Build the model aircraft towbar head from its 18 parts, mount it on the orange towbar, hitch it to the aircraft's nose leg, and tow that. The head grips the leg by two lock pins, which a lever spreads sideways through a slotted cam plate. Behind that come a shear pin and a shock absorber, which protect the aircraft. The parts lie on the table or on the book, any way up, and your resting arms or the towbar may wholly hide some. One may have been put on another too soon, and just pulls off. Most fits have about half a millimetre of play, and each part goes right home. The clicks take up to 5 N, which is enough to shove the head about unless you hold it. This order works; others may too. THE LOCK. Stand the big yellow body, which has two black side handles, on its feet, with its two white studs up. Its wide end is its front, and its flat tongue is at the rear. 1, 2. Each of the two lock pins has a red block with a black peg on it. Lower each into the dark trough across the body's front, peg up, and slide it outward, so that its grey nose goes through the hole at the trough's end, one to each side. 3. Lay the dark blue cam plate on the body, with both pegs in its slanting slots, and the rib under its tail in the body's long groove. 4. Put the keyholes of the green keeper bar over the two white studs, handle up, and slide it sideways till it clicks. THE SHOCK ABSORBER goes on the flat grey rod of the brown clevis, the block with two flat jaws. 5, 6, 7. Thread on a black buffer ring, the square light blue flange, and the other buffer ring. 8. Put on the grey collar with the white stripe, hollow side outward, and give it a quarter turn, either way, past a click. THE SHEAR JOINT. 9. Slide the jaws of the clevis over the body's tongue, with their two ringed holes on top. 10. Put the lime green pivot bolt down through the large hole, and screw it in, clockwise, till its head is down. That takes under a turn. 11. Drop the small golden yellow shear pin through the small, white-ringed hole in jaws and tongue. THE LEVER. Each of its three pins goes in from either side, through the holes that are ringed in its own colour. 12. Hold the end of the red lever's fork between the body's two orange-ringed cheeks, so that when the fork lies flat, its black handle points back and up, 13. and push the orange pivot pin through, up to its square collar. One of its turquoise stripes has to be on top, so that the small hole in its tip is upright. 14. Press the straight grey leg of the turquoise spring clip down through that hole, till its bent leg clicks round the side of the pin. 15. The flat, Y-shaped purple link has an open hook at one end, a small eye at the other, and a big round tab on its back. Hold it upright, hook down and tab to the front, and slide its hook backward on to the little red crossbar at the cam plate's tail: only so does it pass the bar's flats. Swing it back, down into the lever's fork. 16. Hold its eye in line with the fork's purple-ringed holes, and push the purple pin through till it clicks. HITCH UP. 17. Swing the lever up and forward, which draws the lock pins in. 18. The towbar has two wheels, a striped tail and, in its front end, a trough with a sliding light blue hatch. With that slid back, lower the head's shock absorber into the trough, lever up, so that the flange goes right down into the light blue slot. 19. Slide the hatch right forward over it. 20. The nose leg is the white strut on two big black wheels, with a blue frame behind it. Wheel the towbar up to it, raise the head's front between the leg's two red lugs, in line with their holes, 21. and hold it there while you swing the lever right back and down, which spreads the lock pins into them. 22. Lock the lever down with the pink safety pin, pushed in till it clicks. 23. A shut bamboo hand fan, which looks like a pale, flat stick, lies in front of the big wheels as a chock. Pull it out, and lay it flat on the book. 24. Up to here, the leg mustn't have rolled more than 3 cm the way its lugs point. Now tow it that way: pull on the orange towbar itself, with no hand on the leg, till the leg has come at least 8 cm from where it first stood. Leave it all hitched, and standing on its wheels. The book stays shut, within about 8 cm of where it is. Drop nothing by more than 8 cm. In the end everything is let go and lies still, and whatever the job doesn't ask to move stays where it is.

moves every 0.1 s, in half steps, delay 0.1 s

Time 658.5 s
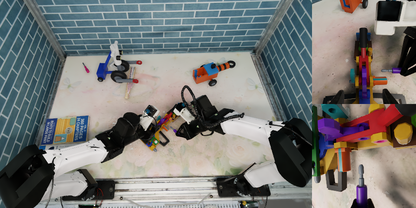C559 R517695331439579504566549556011 L496679336564550559568501426049

R483496524 L511484495510510489500
R485494520 L513484496508510489500
R488496516 L513486494504510488500
R490498515 L513488492503508490500
